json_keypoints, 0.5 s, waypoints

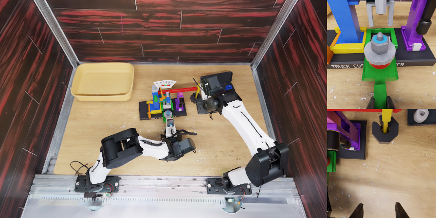R 320 -186 185, 40 10 -91, 17 -99 -3, 36. L 277 -29 49, 91 11 -40, 12 -99 0, 14. Camera -137 -15 981, 49 2 -87, 2 -100 -1
{"right": {"points": [272.3, -197.7, 294.4, 315.2, -158.1, 185.9, 324.5, -213.6, 183.9]}, "left": {"points": [167.5, -42.1, 96.3, 278.9, -46.1, 48.5, 275.0, -12.5, 48.6]}}

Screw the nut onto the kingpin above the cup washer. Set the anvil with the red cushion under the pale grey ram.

{"right": {"points": [272.9, -197.5, 294.7, 315.9, -158.1, 186.1, 324.9, -213.2, 184.1]}, "left": {"points": [170.9, -45.1, 95.0, 281.4, -41.8, 47.2, 278.9, -21.9, 47.1]}}
